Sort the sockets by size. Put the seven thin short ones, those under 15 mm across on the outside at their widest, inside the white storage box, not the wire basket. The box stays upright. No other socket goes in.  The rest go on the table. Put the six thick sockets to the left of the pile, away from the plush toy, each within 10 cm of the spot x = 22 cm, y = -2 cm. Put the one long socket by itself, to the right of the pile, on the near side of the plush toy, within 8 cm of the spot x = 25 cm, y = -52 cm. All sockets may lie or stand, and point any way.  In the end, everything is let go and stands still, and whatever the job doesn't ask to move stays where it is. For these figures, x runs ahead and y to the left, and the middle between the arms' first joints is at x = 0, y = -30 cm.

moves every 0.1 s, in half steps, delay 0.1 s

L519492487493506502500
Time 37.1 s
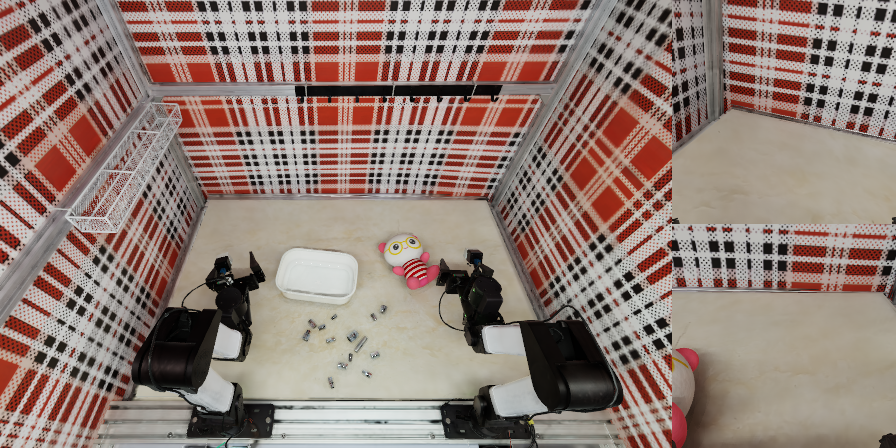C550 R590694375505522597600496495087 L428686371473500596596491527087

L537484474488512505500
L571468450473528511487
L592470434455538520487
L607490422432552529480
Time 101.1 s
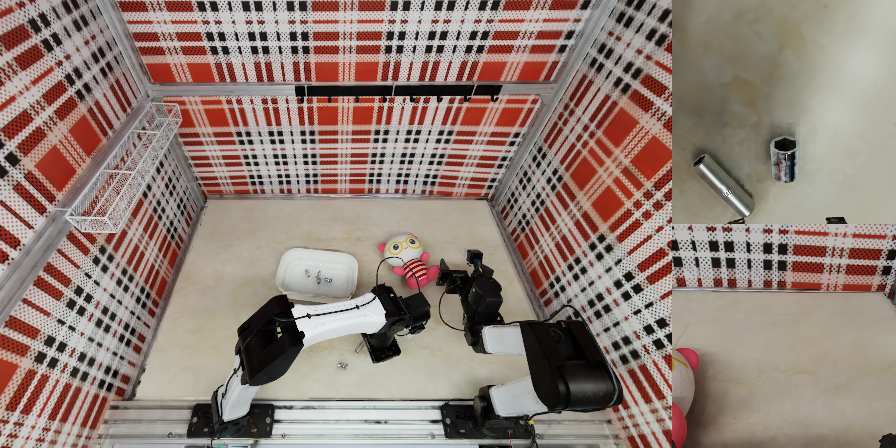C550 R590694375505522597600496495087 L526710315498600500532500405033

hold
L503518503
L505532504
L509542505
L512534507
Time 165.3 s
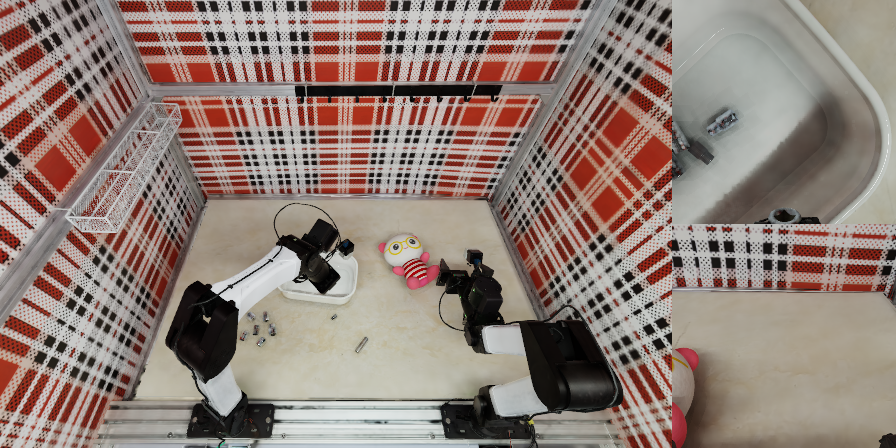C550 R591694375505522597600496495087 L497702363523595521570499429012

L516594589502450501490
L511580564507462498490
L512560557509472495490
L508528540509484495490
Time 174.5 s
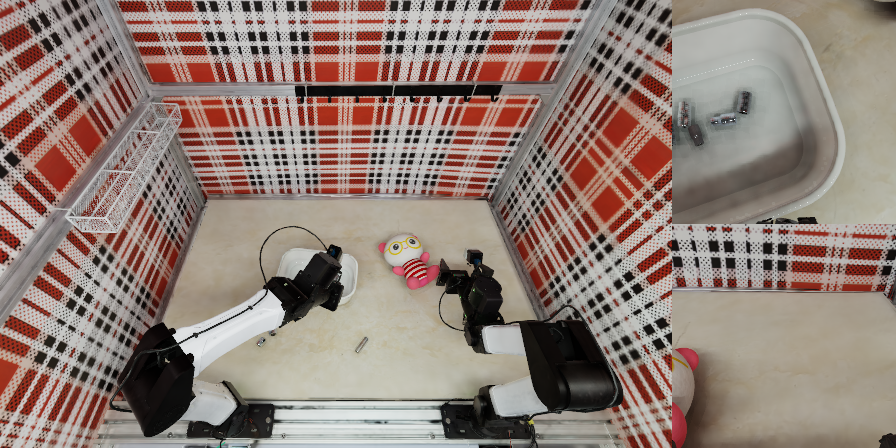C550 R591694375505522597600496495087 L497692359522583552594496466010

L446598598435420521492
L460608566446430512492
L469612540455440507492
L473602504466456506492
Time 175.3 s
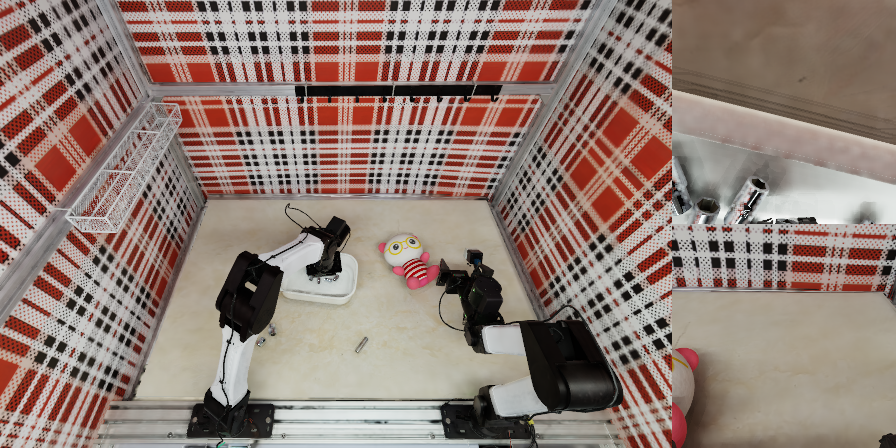C550 R591694375505522597600496495087 L490718378497597525599500513010

L493510489493494502492
L495510488493496502492
L493510486493496502492
L495510488493496502492
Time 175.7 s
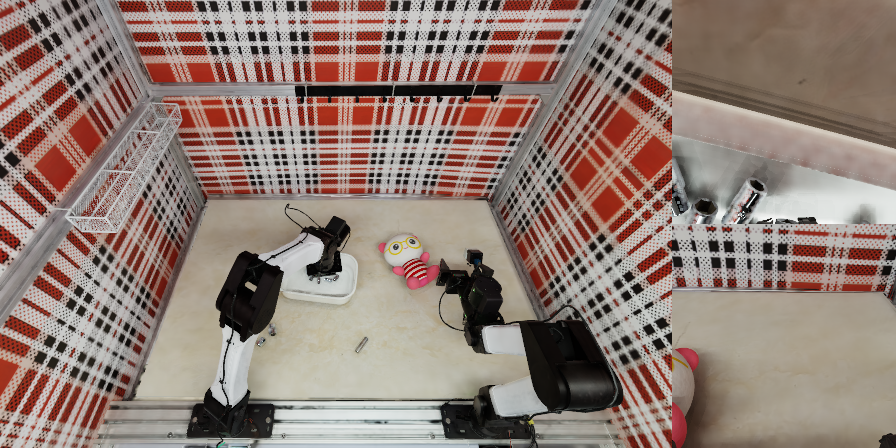C550 R591694375505522597600496495087 L491717378497597525599499514010

L495510491495496503492
L495508491
L497504495
hold
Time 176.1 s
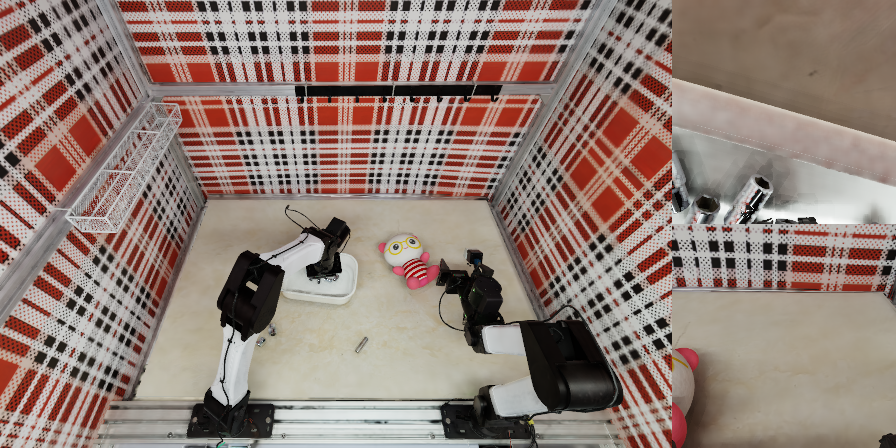C550 R591694375505522597600496495087 L490719377496597522599501516010

hold
hold
hold
L500498500500502500515
L500498500500502500515
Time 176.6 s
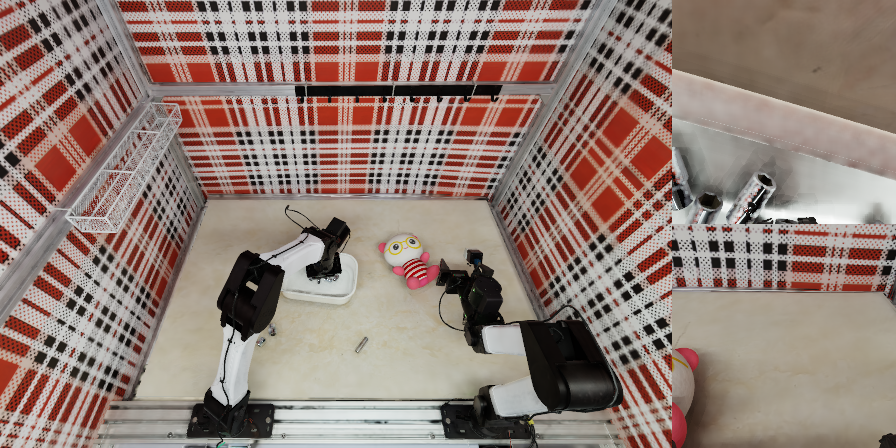C550 R591694375505522597600496495087 L490719377496597522599501516011

L500498500500502500512
hold
hold
hold
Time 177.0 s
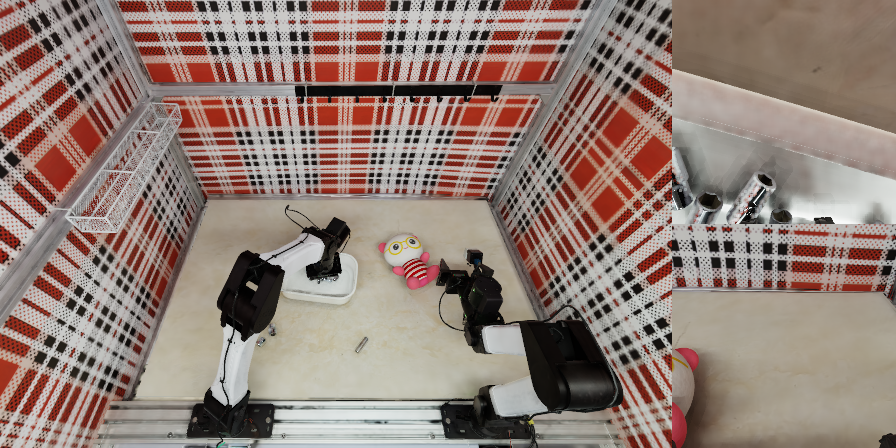C550 R591694375505522597600496495087 L490719377496597522599501516023

R480490486496490492500
R462482474493480484500
R424482447487458466487 L501472493
R391498424477436450487 L500444487
R377530413464420434483 L480410465500494500507
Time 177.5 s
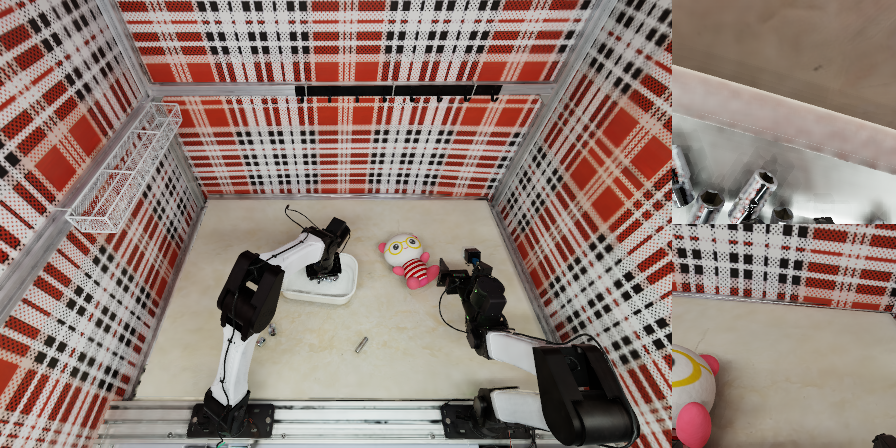C550 R582686370494520598598485509075 L490718376495598521599502516023

R380554410456412422489 L458380441501488498507
R384566414451408415484 L424376413500478497513
R387562413454404415489 L397394390495472496509
R394558409454402415484 L372434375488464498515
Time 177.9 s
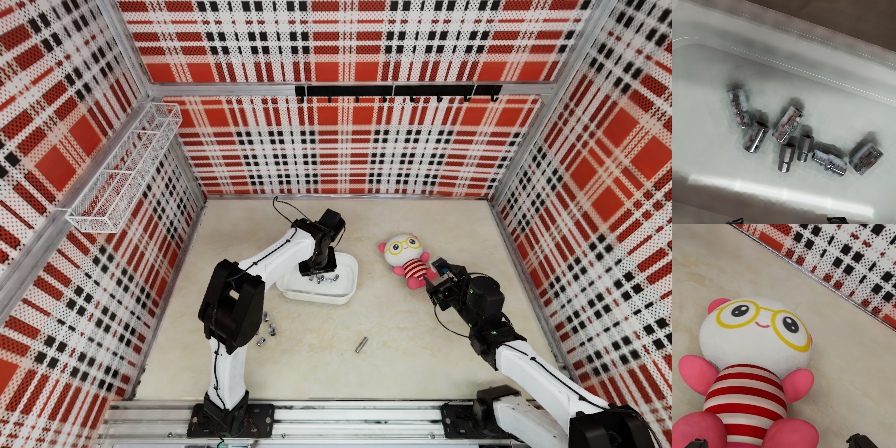C550 R564688360466543584573456552054 L482699368496597523598499522038

R402558402457402414489 L368460371484462500511
R409560400457402414485 L374476371486462498507
R416562398457402414490 L378482372487464497500
R424562397458404416495 L386492378488468495500
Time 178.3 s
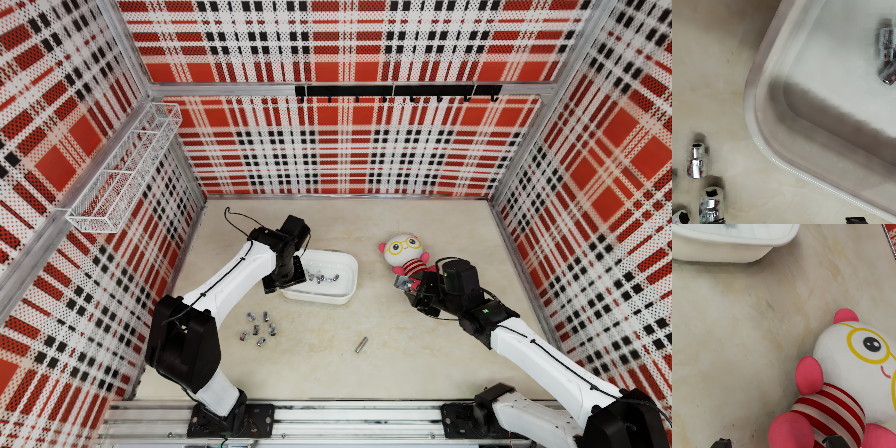C550 R546691350454571553519449584035 L460692349492598517592501540049

R433558397461404415500 L393500387490474494500
R437558395463406414500 L423514412491484495500
R438558393465408414500 L449526434493492496500
R444564396467416418500 L478524461494500498500
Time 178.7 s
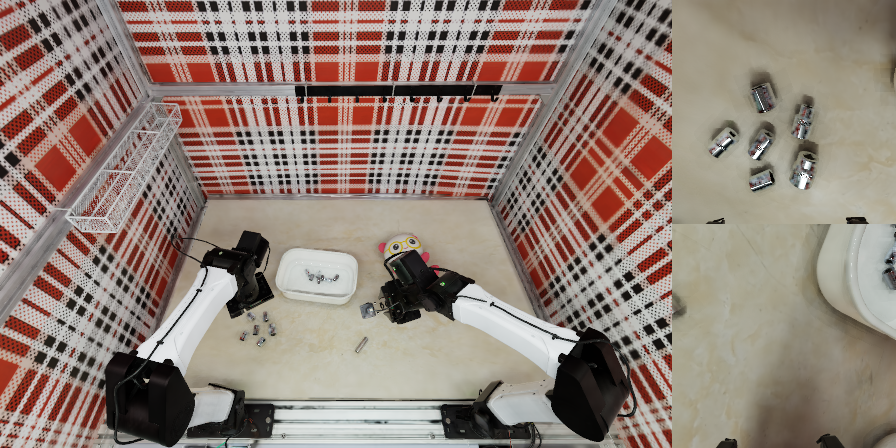C550 R528698338468593520458467585035 L444692336491599513585500553049

R453570401470422423500 L492518478
R483566423476442438500 L501508490
R507560445481458451500 L502506491
R528536466487478466500 L502506491
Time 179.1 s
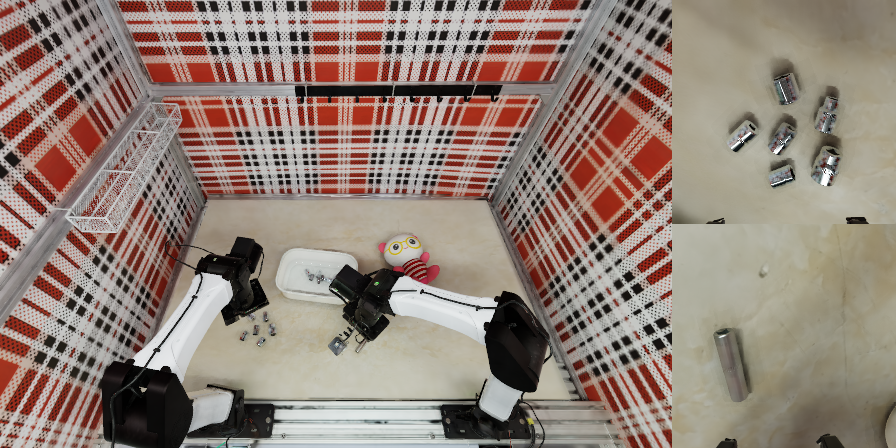C550 R516708327492600503426492566035 L443694334491599511586502552049

R529516478491488477500 L502504494
R525502482493492484500 L501502496
R523500482493494486500
R520500483492494488500
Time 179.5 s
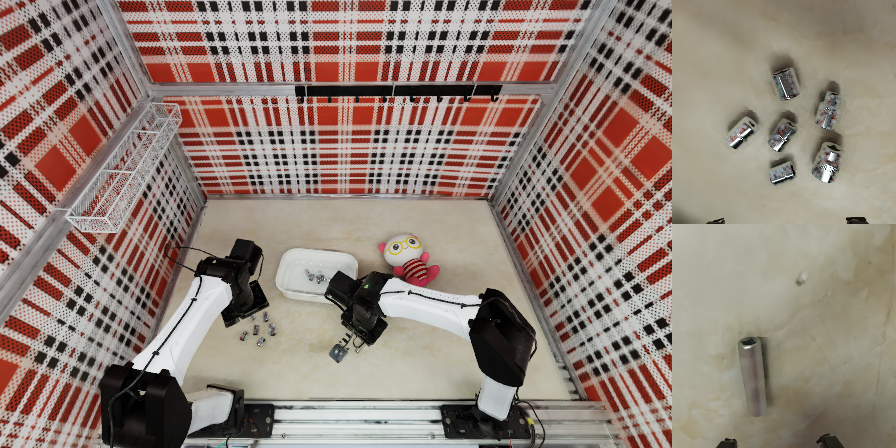C550 R517710327497600502424496564035 L443694333492599511586501552049

R520502483492494488500
R518502484493496489500
R514504486495496491500
R511506491497498495500
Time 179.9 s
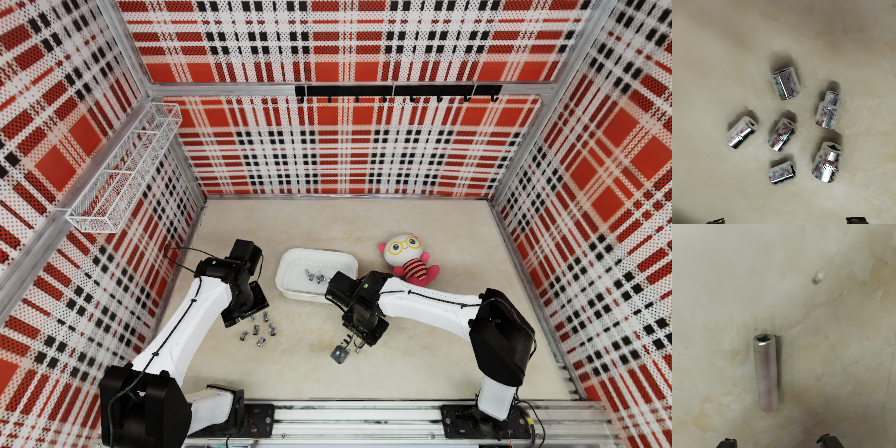C550 R519710325500600500422500563035 L444694333493599511586500552049

R505504497
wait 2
R500508500
R498514499500500500500
R500518497500498500500
R498524496
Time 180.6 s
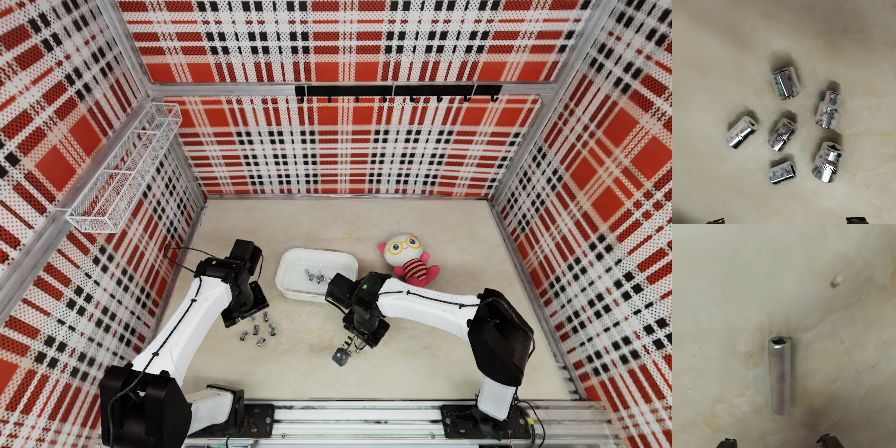C550 R519710325502600499422502562035 L444694333493599511586500552049

R497526495500496500500
R495526496
R494526498
R496520499502496501500
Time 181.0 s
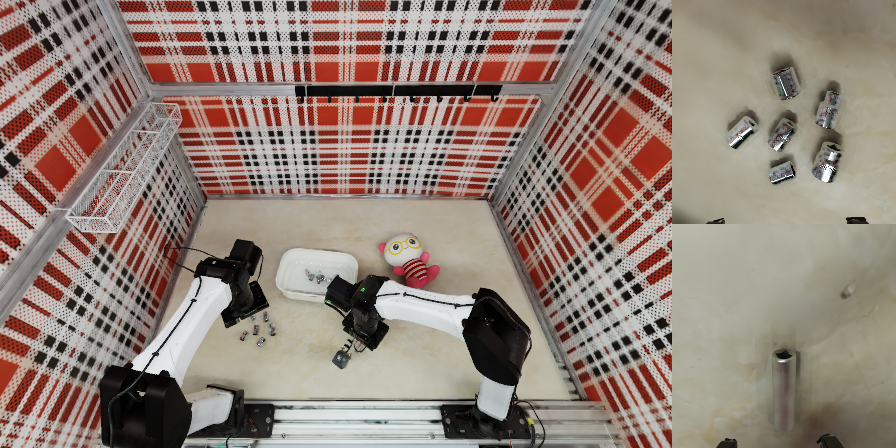C550 R519713324503600499421503561035 L444694333493599511586500552049

R496520499
R496522499
R498526499
R497528500
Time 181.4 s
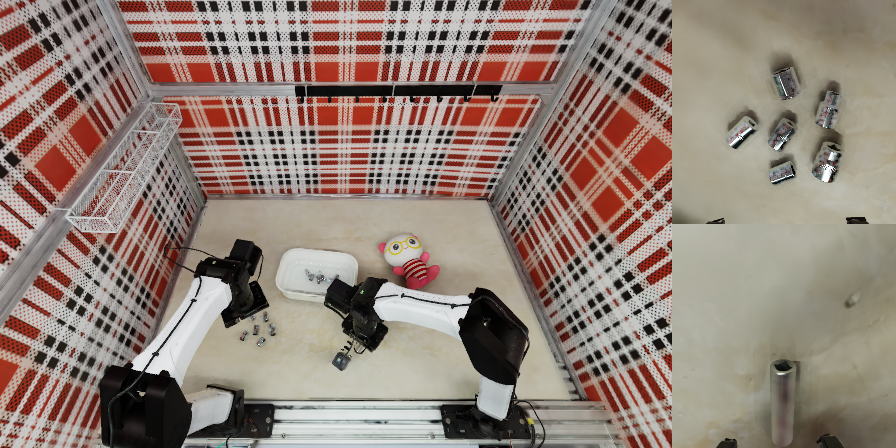C550 R519716324503600499420503560035 L444694333493599511586500552049

R497528500
R497522500
R497522500
R497522500
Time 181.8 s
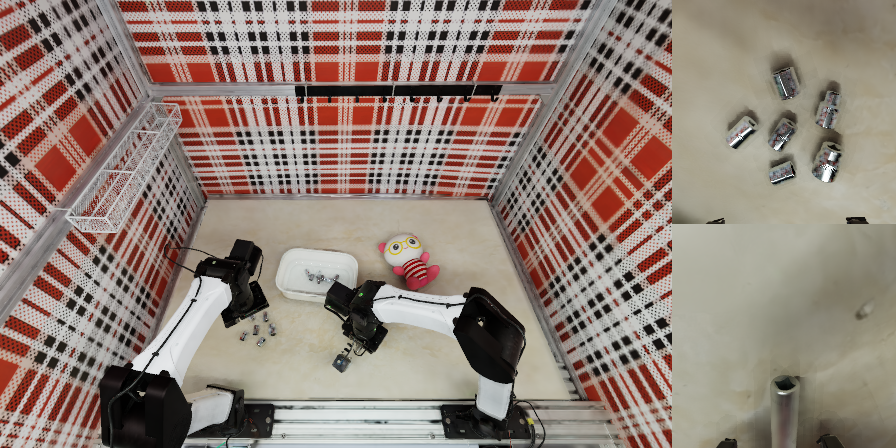C550 R519718324503600499420503560035 L444694333493599511586500552049

R497526500
R498524499
R497524500
R497522500
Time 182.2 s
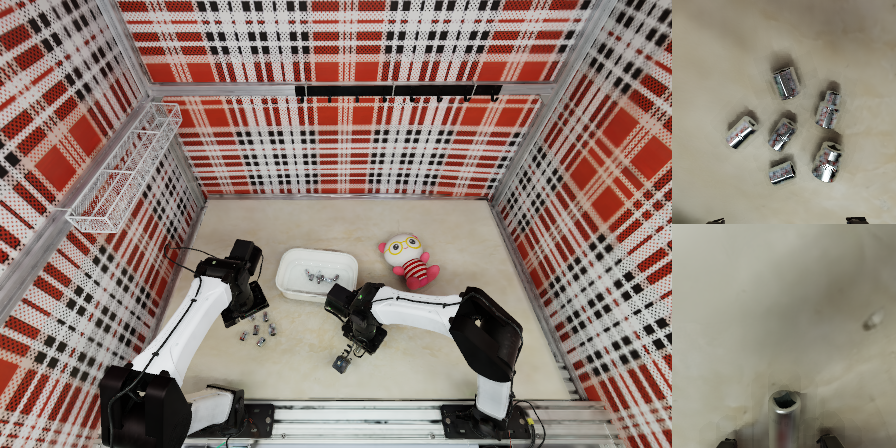C550 R519721324503600499420503560035 L444694333493599511586500552049

R497524500
R498520499
R500500500
hold
R500498500
R500496500
R500494500
R500494500
R500494500500500500466
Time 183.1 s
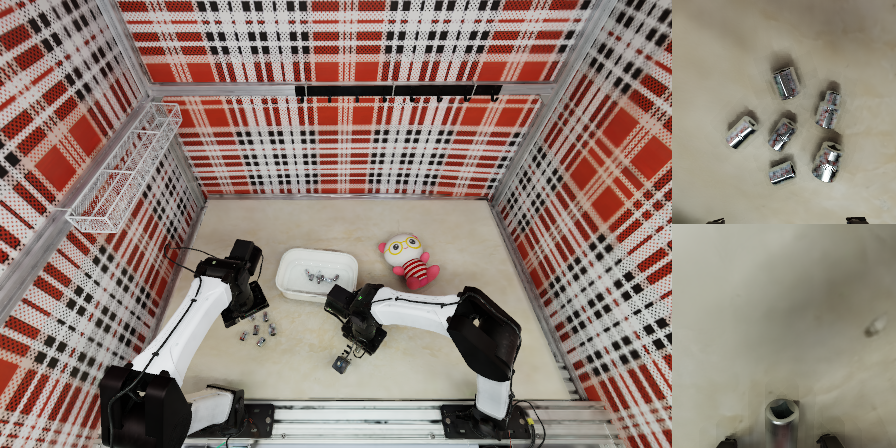C550 R519722324503600499420503560035 L444694333493599511586500552049

R500494500500500500466
R500496500500500500487
R497494500502500501491
R496494502502500501491
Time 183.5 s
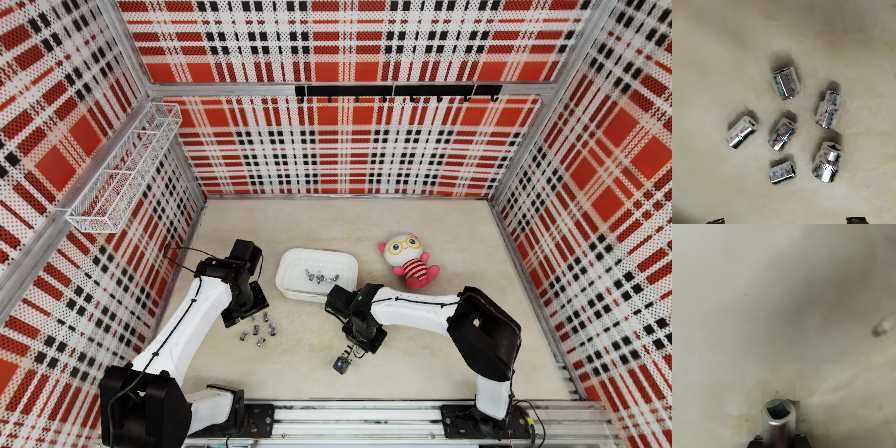C550 R520722324504600498420504560011 L444694333493599511586500552049

R496496502502500501491
R496474502
R499452502
R518448507500504503491
R538452511500510503491
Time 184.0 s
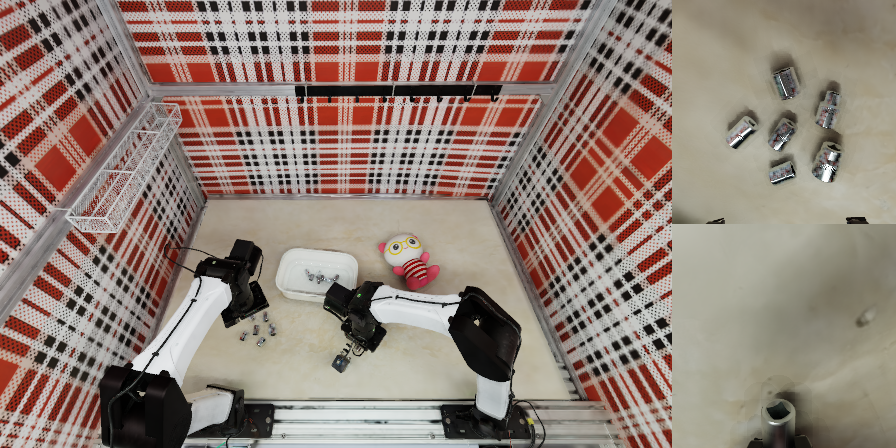C550 R519718324503600499420503560011 L444694333493599511586500552049

R584464524500526500491
R622478535498540499491
R651494541497556497491
R656498542498564499491
